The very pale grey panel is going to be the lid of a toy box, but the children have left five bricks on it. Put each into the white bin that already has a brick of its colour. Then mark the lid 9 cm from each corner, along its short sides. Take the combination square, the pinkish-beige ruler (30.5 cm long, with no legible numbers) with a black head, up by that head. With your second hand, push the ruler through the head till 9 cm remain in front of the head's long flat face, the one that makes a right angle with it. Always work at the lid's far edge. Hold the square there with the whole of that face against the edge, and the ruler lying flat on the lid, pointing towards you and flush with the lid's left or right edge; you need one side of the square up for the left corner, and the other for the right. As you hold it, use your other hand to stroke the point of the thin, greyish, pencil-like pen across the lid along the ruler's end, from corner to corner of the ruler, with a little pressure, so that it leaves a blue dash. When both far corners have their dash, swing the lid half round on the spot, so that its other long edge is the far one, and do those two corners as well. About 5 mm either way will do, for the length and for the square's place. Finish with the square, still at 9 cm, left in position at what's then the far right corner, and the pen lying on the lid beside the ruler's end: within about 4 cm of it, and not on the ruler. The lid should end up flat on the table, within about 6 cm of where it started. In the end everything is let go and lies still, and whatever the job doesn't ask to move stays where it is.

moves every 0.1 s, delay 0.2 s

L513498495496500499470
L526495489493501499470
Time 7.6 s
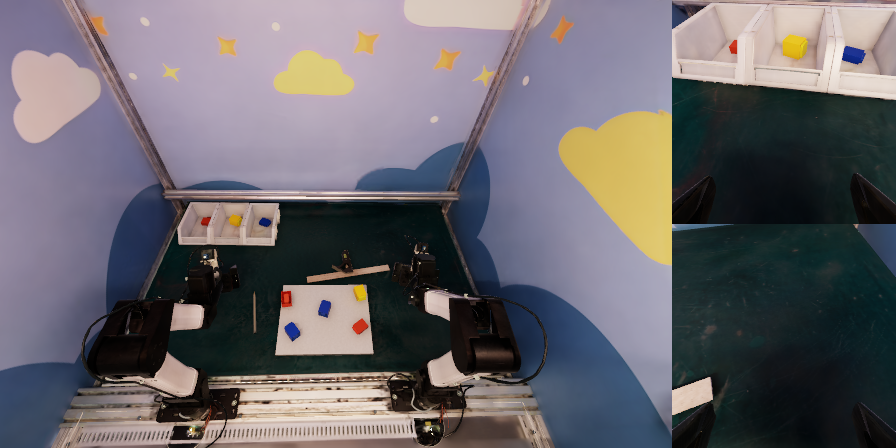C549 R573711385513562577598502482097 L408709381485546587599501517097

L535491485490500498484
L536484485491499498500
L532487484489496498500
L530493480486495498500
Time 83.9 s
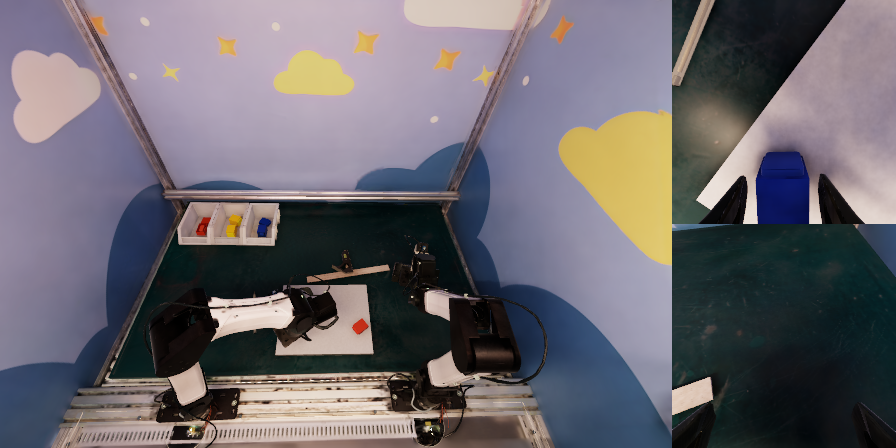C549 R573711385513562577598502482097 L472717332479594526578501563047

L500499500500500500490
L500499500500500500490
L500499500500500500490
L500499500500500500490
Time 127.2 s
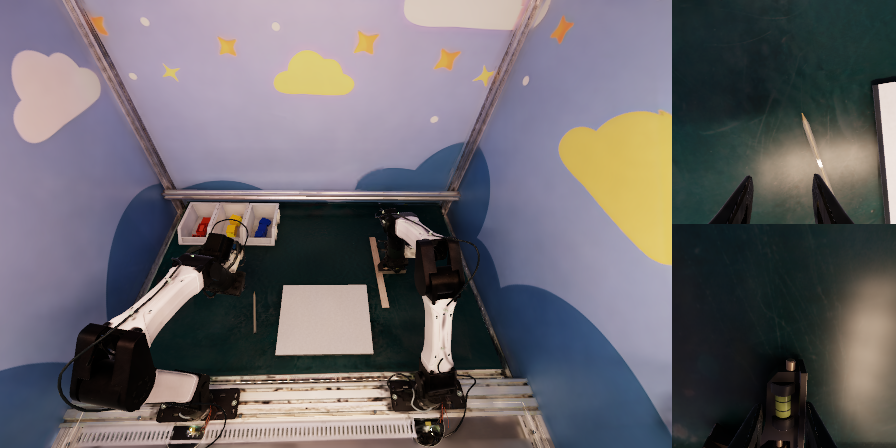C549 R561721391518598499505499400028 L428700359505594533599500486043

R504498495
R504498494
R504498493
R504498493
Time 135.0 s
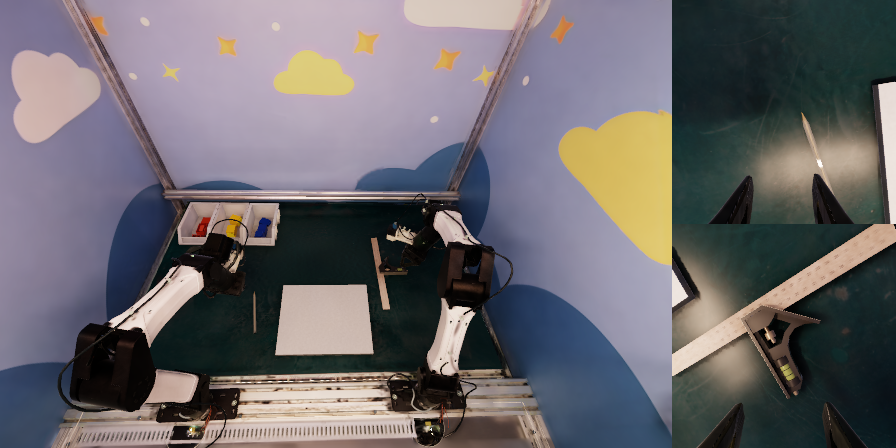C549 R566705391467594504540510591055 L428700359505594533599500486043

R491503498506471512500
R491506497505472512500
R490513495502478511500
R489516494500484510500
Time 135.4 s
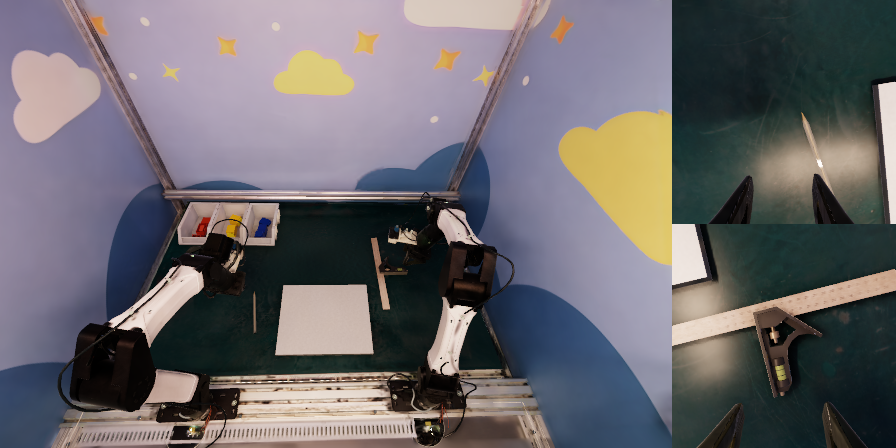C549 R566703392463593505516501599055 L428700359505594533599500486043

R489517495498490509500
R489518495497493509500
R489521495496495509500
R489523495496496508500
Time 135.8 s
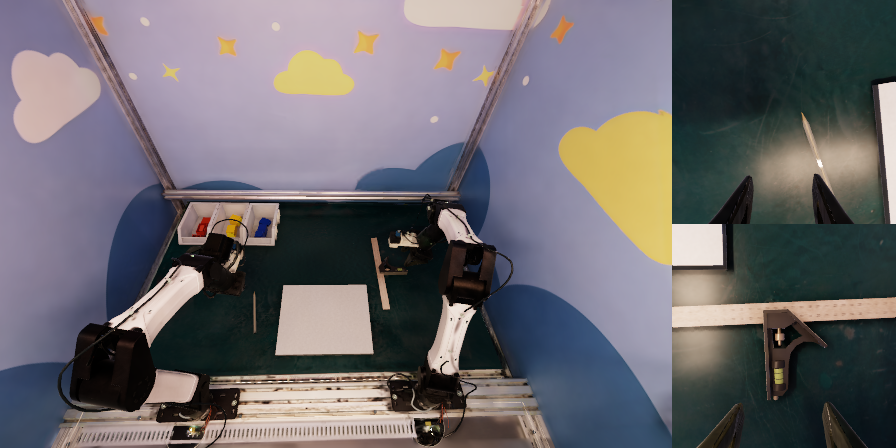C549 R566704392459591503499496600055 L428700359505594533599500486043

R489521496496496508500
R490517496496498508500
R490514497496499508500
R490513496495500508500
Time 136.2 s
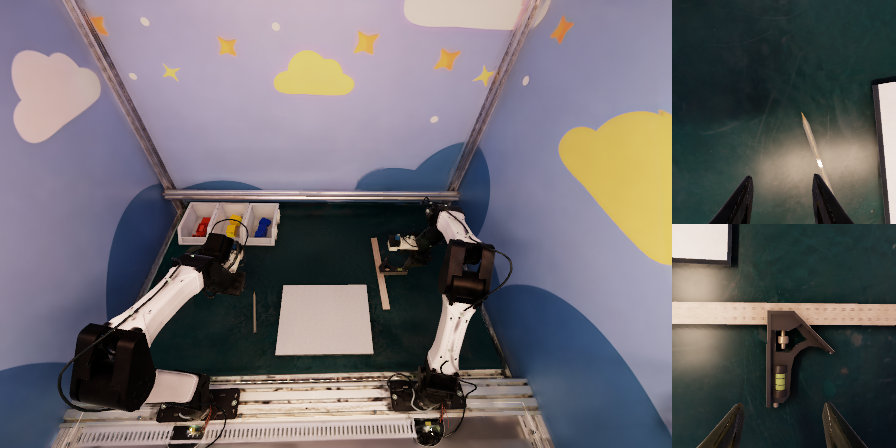C549 R565707391459591502495495600055 L428700359505594533599500486043

R490513496495500507500
R490512495494500507500
R492511495495500506500
R494506496496500504500
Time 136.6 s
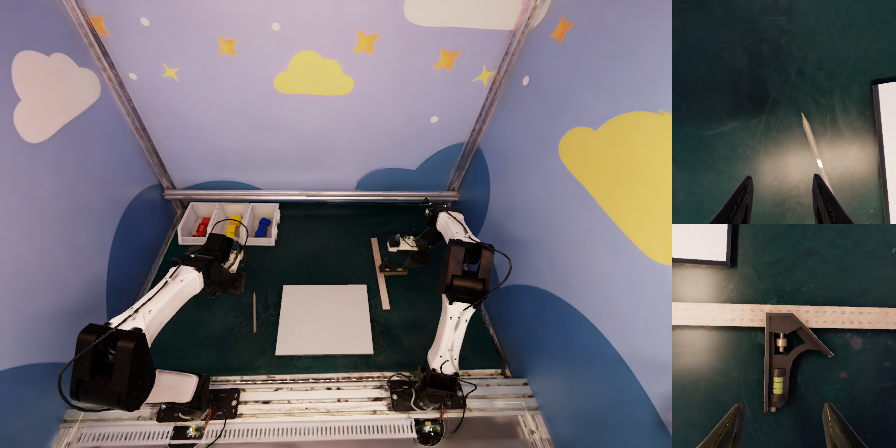C549 R564709391456590501494496600055 L428700359505594533599500486043

R496501497498500503500
R498499498
hold
hold
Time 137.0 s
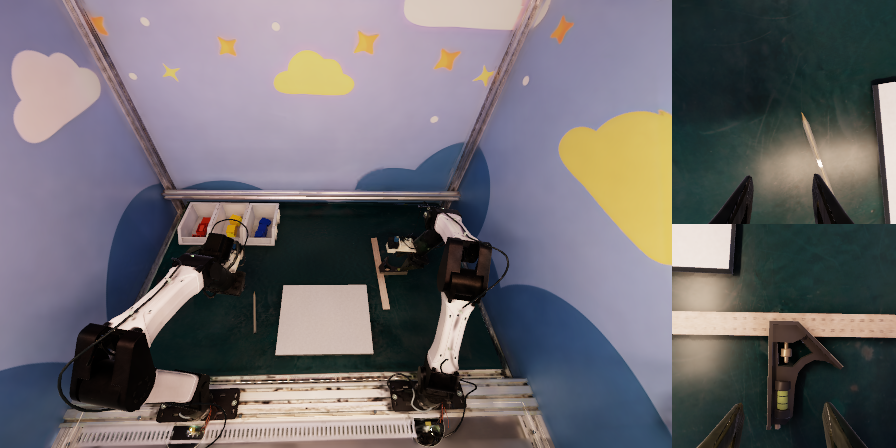C549 R563711391452588498494499600055 L428700359505594533599500486043

hold
hold
hold
hold
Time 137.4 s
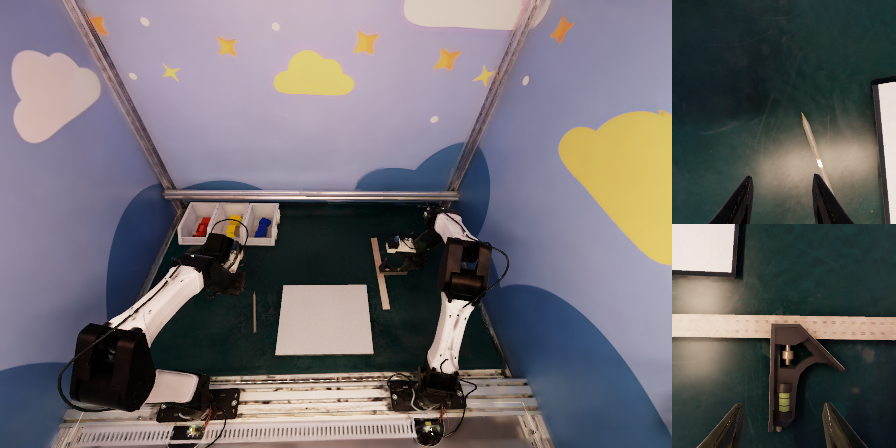C549 R562711390452588498494499600055 L428700359505594533599500486043

R500508501
R499514500501501500500
R499517501
R498517502
R498513507503501500500
R497511507503501500500
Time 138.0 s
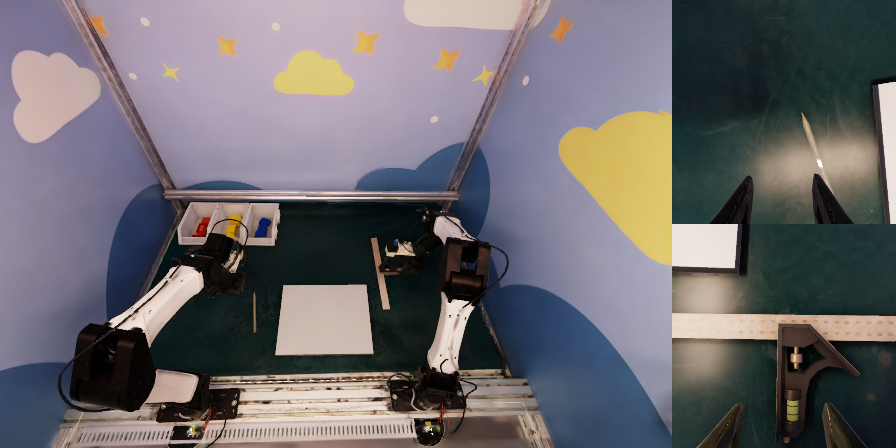C549 R562714389452588496494501600055 L428700359505594533599500486043

R498508506
R498508505
R497508504
R497510504
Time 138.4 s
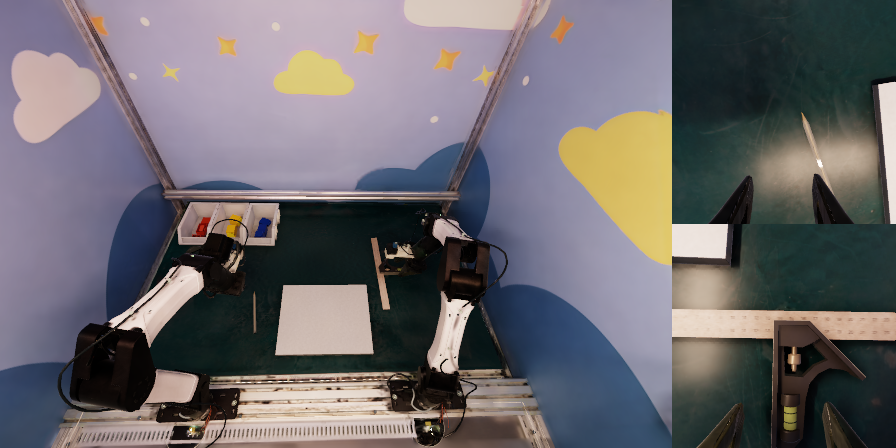C549 R562717389452588498494499600055 L428700359505594533599500486043

R497510504
R497507504
R497504504
R497502503
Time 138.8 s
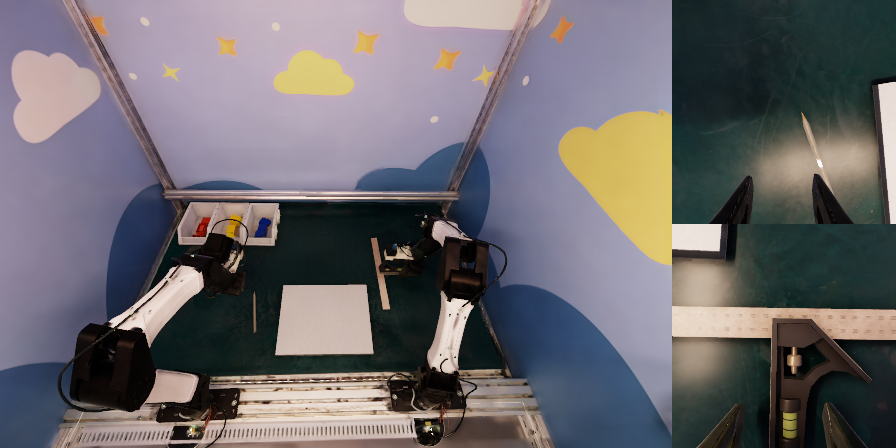C549 R562720389452588498494499600055 L428700359505594533599500486043

R497502503
R497502503
R497501503
R497501502
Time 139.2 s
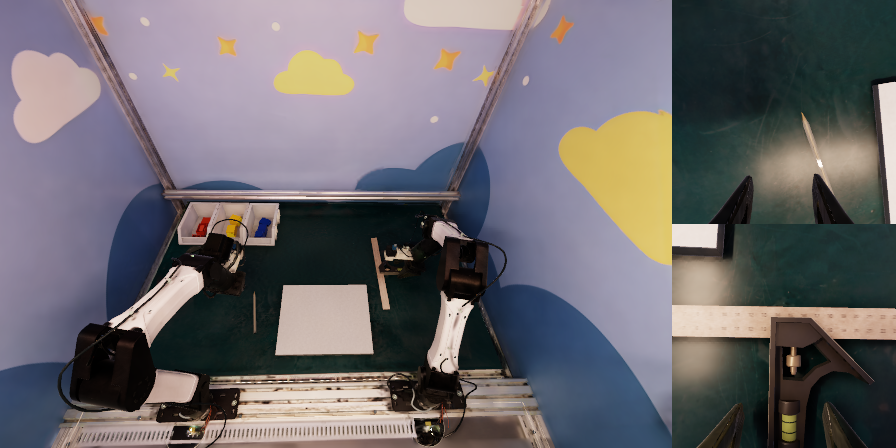C549 R562720390452588499495499600055 L428700359505594533599500486043

R497501501
hold
hold
hold
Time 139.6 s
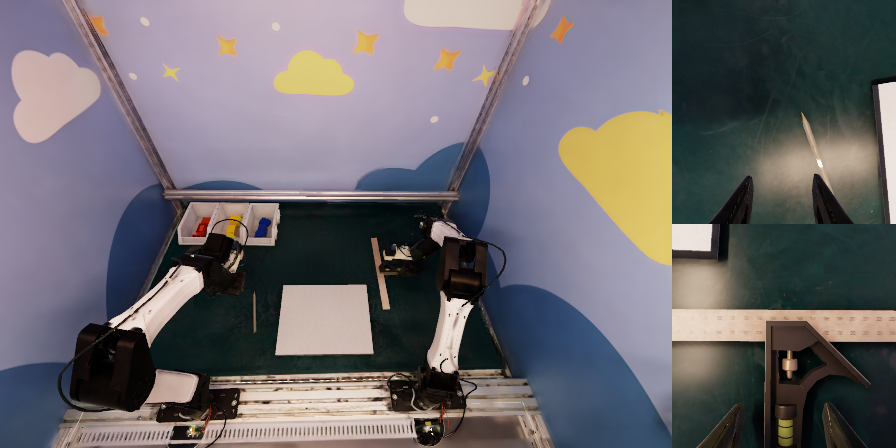C549 R561720390452588499496498600055 L428700359505594533599500486043

hold
hold
R500500500500500500460
R500500500500500500460
R500500500500500500462
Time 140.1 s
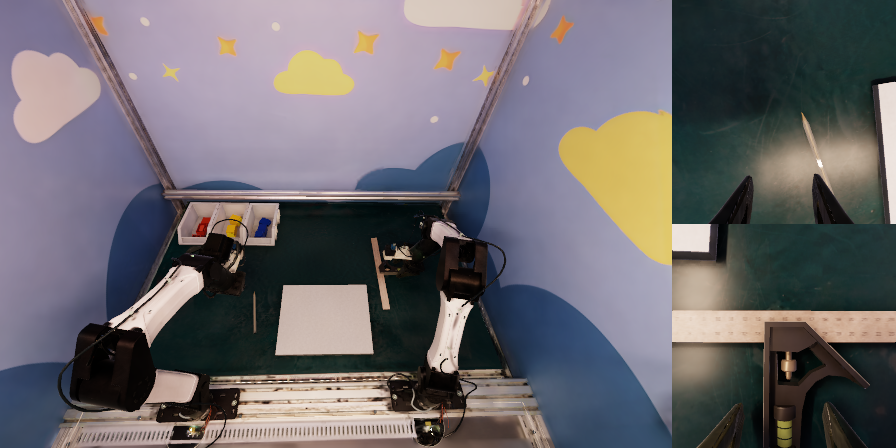C549 R561720390452588500496498600038 L428700359505594533599500486043

R500500499500500500473
R500500499500500500473
R500500499500500500472
hold
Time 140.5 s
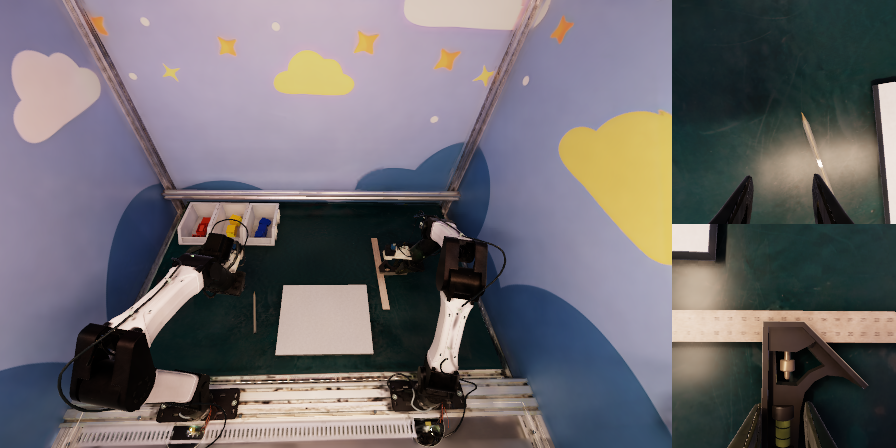C549 R561720390452588500496498600028 L428700359505594533599500486043

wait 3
R498487498500501500490 L510496493505504498500
R497474496499502500490 L520491486509509496500
R489467488498506501490 L529486480513512494500
R481460481496510502490 L533482481515513492500
R473458475496513503490 L534483483515513491500
R469457477498515504490 L534485483514513491500
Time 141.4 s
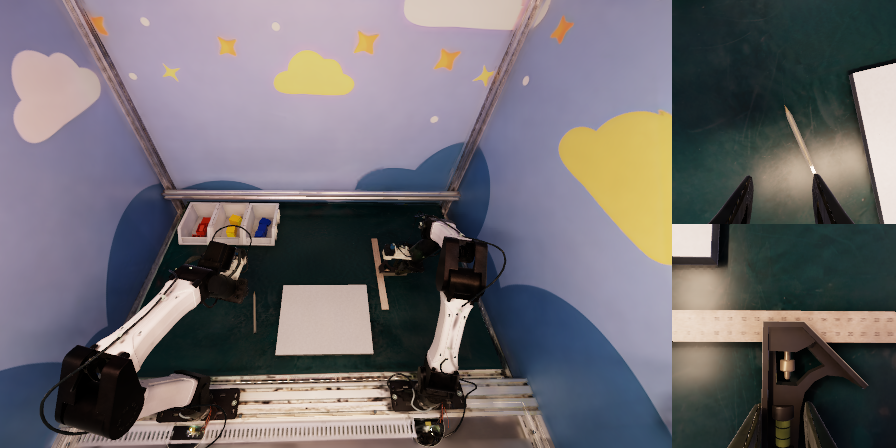C549 R560720388452588498499501600028 L434697354510591540597499477043

R468458481500517504490 L535485483514513491500
R468460485501518505490 L535484483514513490500
R467462488502519506490 L535483484515512490500
R467463489502520507490 L534483484515511490500
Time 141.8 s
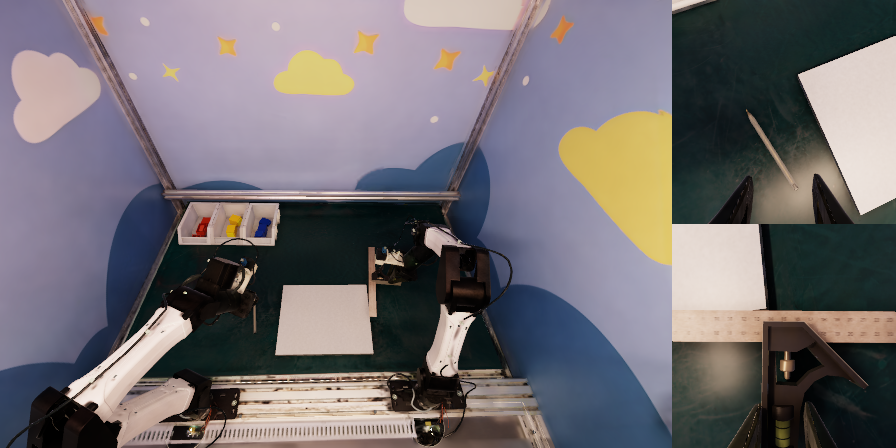C549 R552715376453588495511512599028 L444693346524583550592497461043

R465462489503520508490 L534482485515511490500
R464462490503520509490 L533481486515510490500
R463461491503519509490 L533480488516509490500
R463462493504519510490 L533479488517509490500
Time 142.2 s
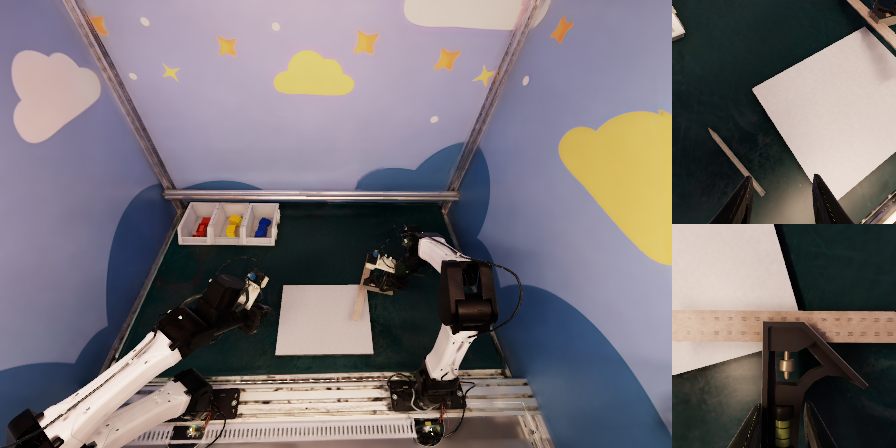C549 R543711366453588497528518594028 L456689337540573555584495445043

R463462493504520510490 L532478488517509490500
R462462493504520510490 L532476489517508489500
R462462493504520510490 L526480497514504490500
R463462496505520510490 L520484505510501492500
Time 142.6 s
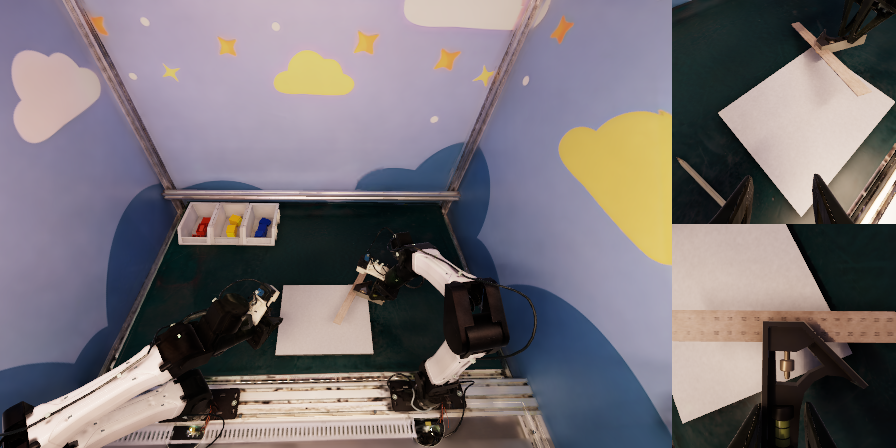C549 R533707355452588499545525586028 L467685329556560557572498431043

R474466506507516508490 L512487510507498494500
R476467509508515508490 L510489510506498495500
R476468511509514508490 L511491508505499495500
R475468510510513508490 L511493507505499496500
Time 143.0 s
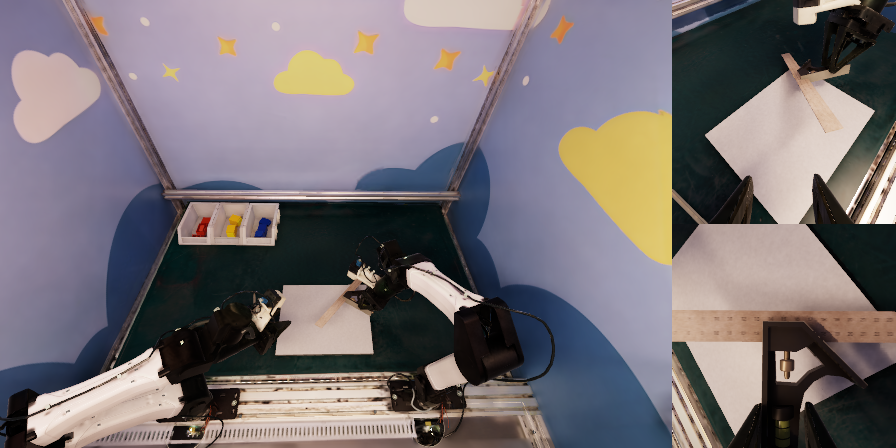C549 R525704348451587501557531576028 L471682328560554559570500428043

R477467512511509509490 L509493506504499496500
R479466517512509509490 L509493506504499496500
R481467519513508509490 L508493506504499496500
R480467518514507509490 L508494505503500497500
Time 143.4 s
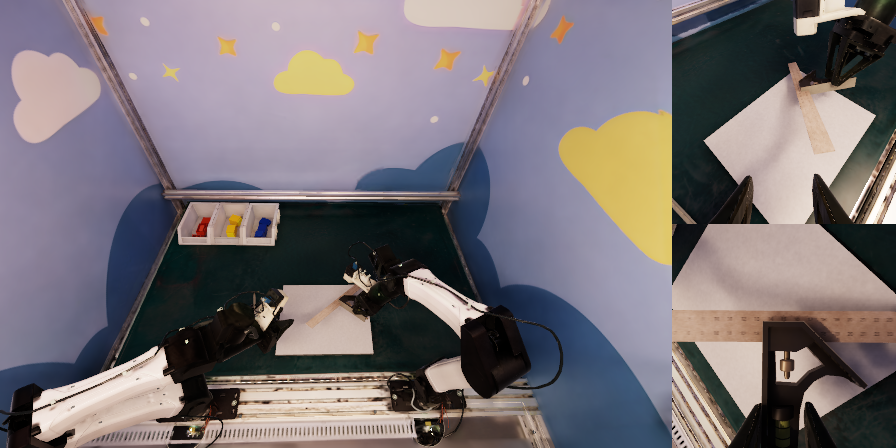C549 R522704343453588501563533570028 L473682329561553559570500428043

R480467518514506509490 L507495505503500497500
R480466519515505509490 L507494505503500497500
R480466520515505510490 L507494504503500497500
R480466520515505510490 L508495504503500497500
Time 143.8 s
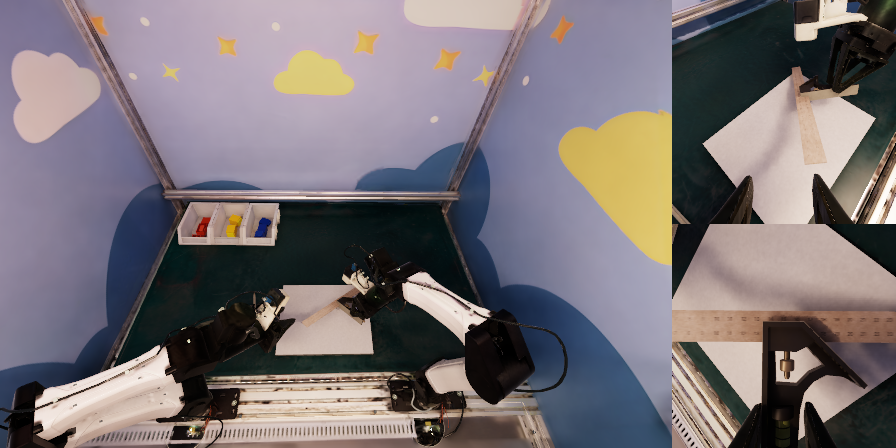C549 R520703341454589503568534565028 L474682329561552560570501428043

R481466521515504510490 L507495504503500497500
R482467523516503510490 L506495504503500497500
R484467525517502510490 L505495504503500497500
R484467526517501511490 L505495504503500497500
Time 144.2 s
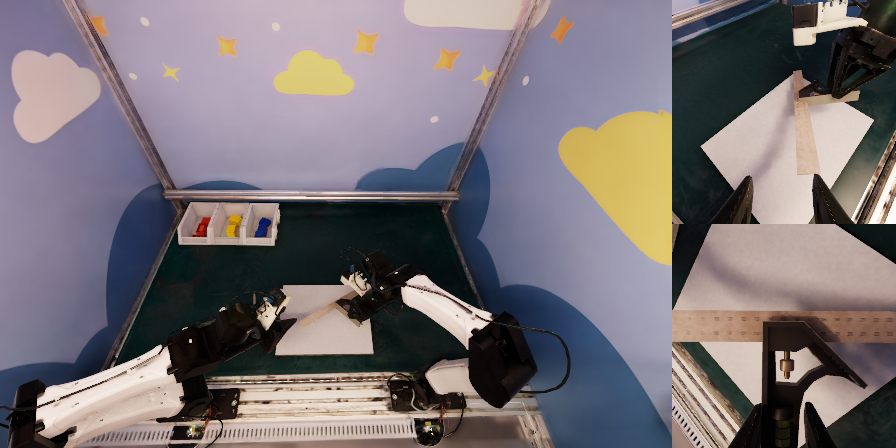C549 R518703339455589503571534561028 L475682329562551560569500428043

R484467526517500511490 L505495504503500498500
R484466526517500511490 L504495504503500498500
R485468525516500510490 L502496503
R486474522513500508490 L501497502
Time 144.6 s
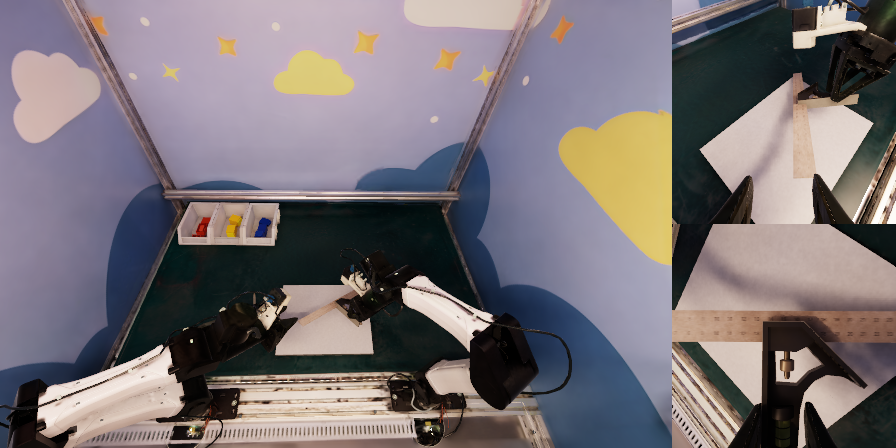C549 R518702340454588506572534561028 L476682330563550560569500428043

R488480519510500506490
R492488514507500504490
R495493508505500503490
R498498504
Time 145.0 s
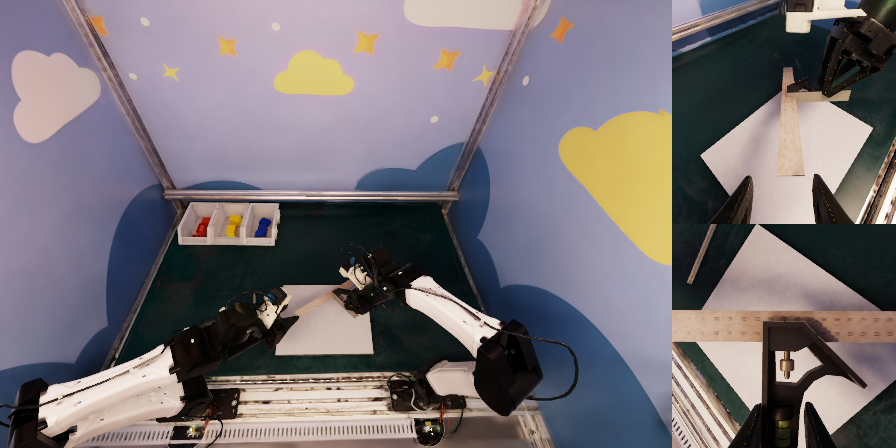C549 R515695345448584515569532565028 L476680330563548561569501428043

R499499502
hold
hold
hold
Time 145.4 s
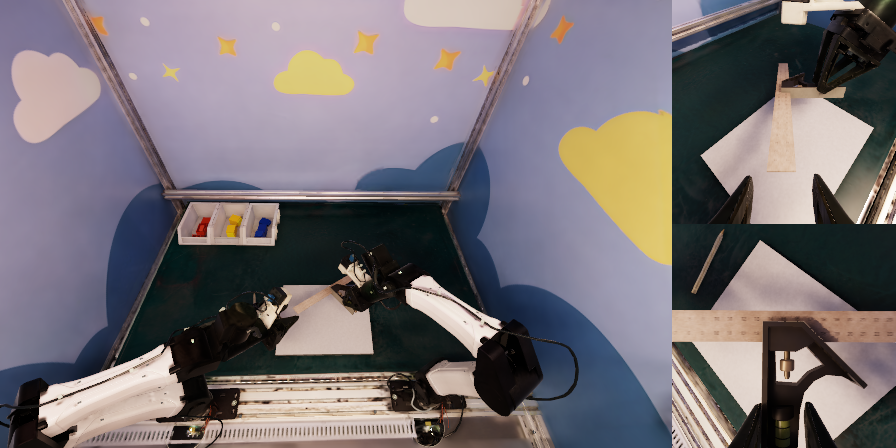C549 R514694346447583517569531565028 L476680330563548561569501428043

hold
R501502499
R501502499
R501502499
R501502499
R501503499
R501502499 L504503503
R501502499 L507505507
R501502499 L509505509
L508501507
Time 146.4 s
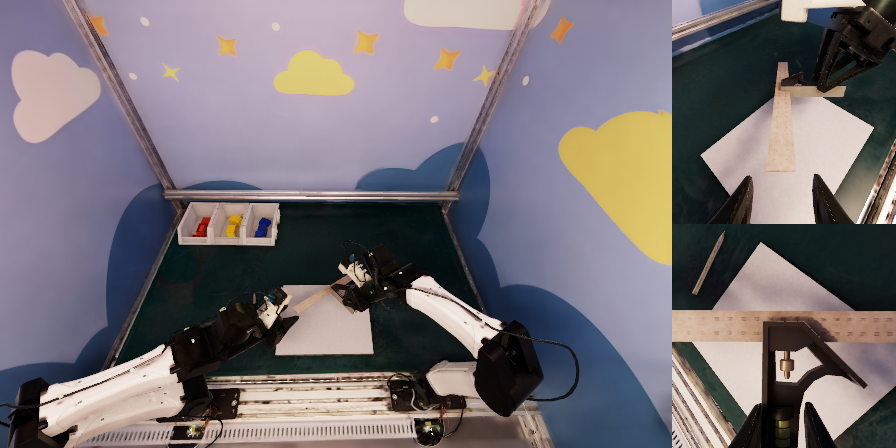C549 R514694346446583517569531566028 L477682331563549561569501428043

L507496507502501498500
L508495506502501497500
L509497507
L509498508
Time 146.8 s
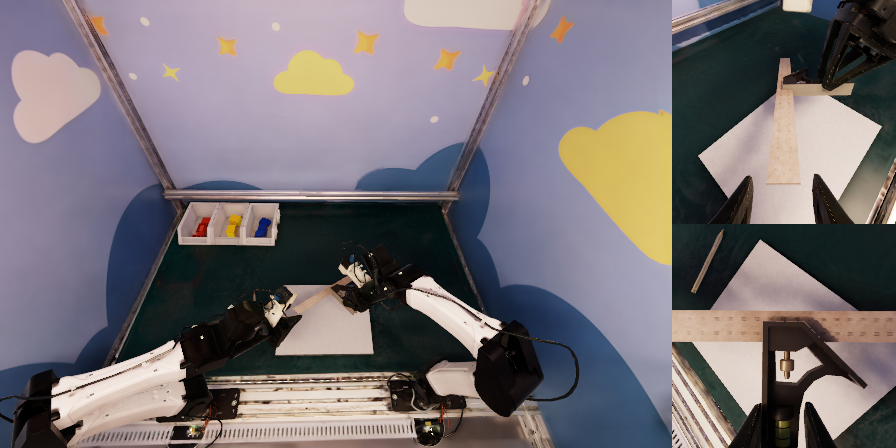C549 R514695346447583517569531565028 L478684333561550561569502428043

L509497508502501498500
L508496506502501498500
L506494503501502497500
L505493502501502497500
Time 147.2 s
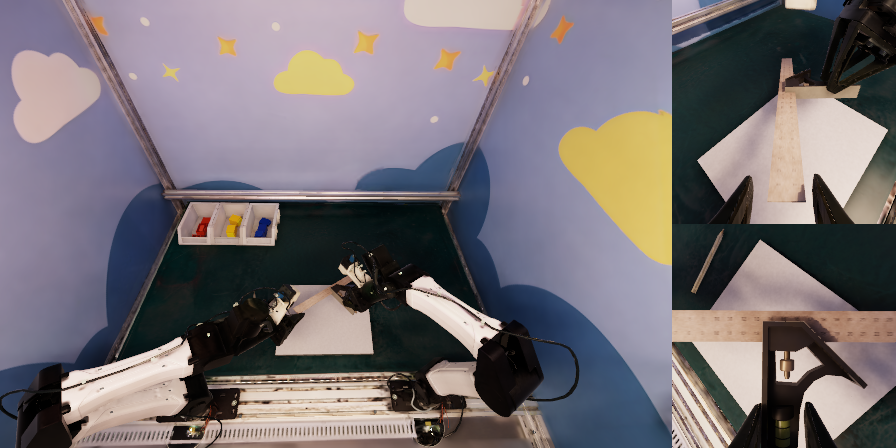C549 R514695346447583517569531565028 L480685335561550561570504428043

L504493502501501497500
L504493501501501497500
L504494501501501497500
L503495501
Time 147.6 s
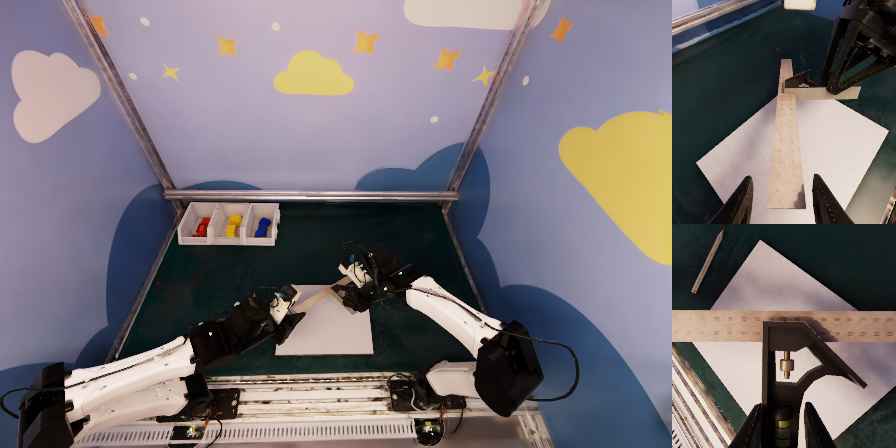C549 R514695346447583517569531565028 L480685335561550562570503428043

L502496501
L501497501
hold
hold
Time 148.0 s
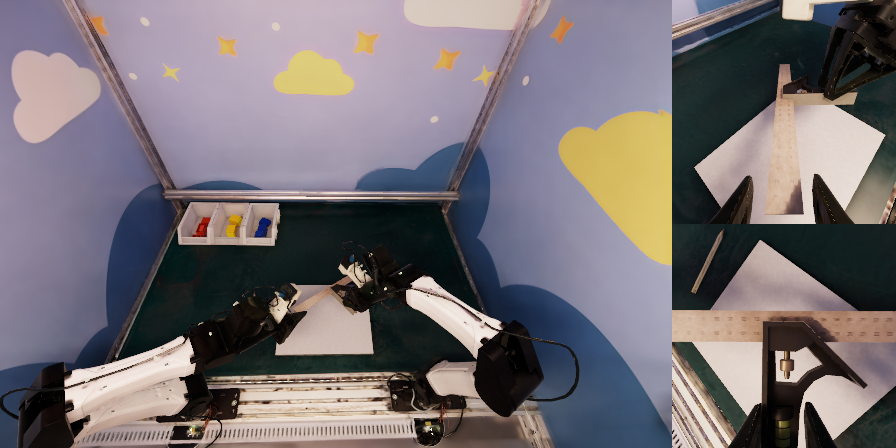C549 R514695346447583517569531565028 L481684335563548561569502428043

hold
L500499500500500500460
L500499500500500500460
L500499500500500500477
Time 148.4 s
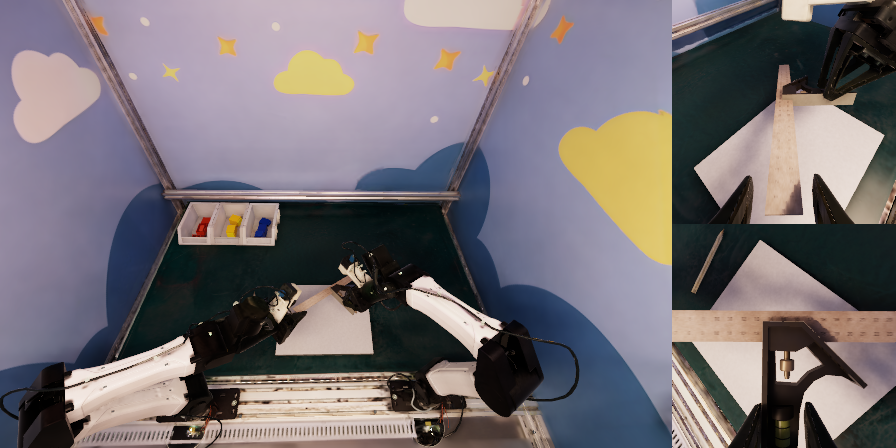C549 R514695346447583517569531565028 L481684335563548561569502427023

L500499500500500500477
L500499500500500500477
L504501504
L508503508
L512504511
L513505512
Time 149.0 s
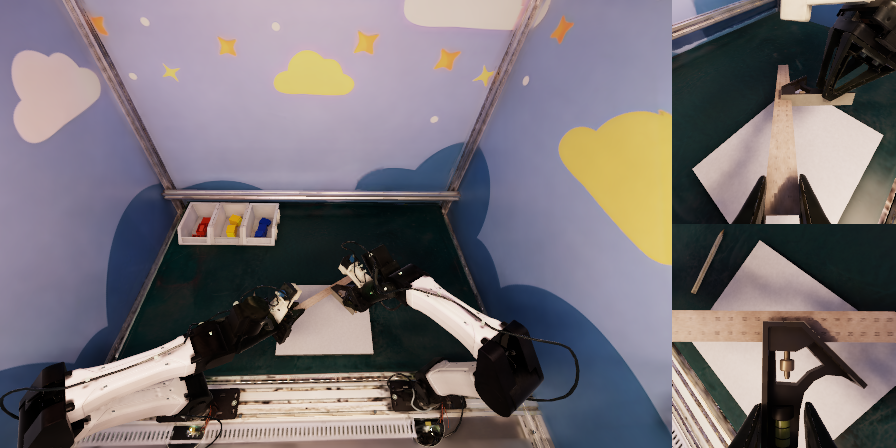C549 R514695346447583517569531565028 L482684336563548561568502427023

L509503508
L508502507
L507502506
L508503507
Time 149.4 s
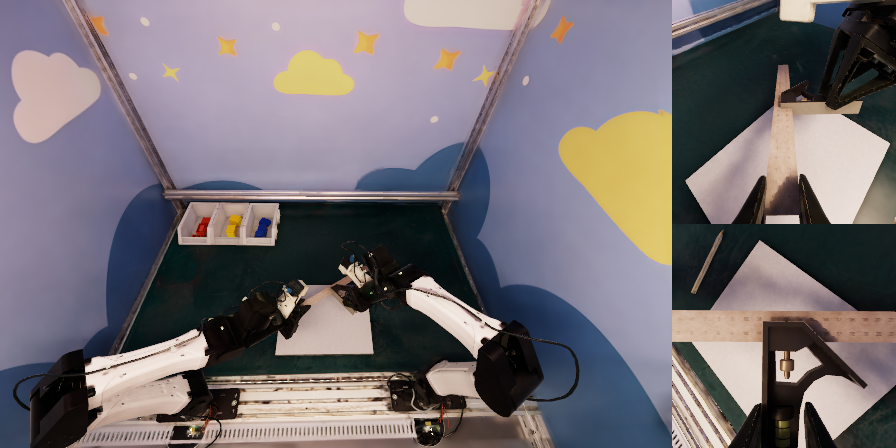C549 R514695346447583517569531565028 L485686339563548561569502427023

L506502505
L505501505
L505501505
L506502506
